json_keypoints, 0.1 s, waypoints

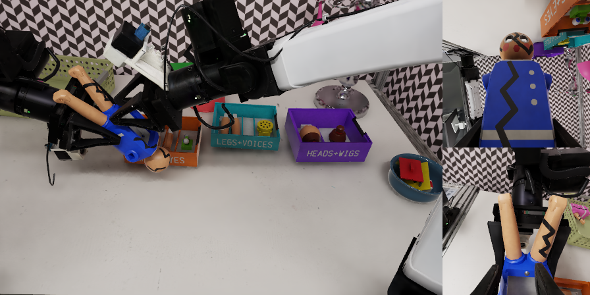R 254 106 206, 5 92 -38, 99 2 16, 38. L 272 124 162, 0 -93 -37, 99 -4 10, 60. Camera -157 -24 480, 76 -5 -65, -4 -100 3
{"right": {"points": [248.9, -5.0, 251.2, 226.0, 105.3, 201.0, 282.8, 106.4, 210.3]}, "left": {"points": [272.0, 235.7, 207.1, 312.0, 122.9, 166.1, 232.4, 125.9, 158.4]}}

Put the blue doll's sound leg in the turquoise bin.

{"right": {"points": [240.9, 0.3, 265.4, 213.7, 112.8, 222.4, 270.3, 116.7, 236.4]}, "left": {"points": [271.7, 233.6, 198.5, 287.9, 121.2, 155.0, 249.0, 123.0, 153.5]}}
